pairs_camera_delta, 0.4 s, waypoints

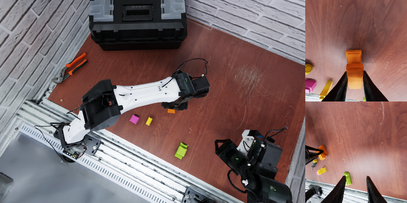R 260 170 623, -10 -18 98, 70 68 19, 44. L 87 13 734, -2 23 97, 99 12 -1, 31. Camera 754, -1 -22 -97

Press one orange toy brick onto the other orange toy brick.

R: position x=+0 y=+0 z=+0 grip=+1 | L: position x=-4 y=+8 z=-31 rotation rx=+0.0 ry=+1.1 rz=-0.7 grip=-31
